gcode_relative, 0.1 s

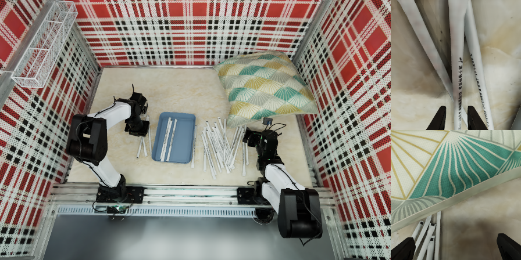R 285 -310 74, 88 -4 -48, -10 -99 -9, 87. L 284 245 29, 1 0 -100, -11 -99 0, 23. Camera -186 -32 944, 48 1 -88, 1 -100 -1

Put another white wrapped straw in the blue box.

T2 G91 G1 X0.0 Y0.0 Z0.0 A0.0 B0.0 C0.0 S23.7
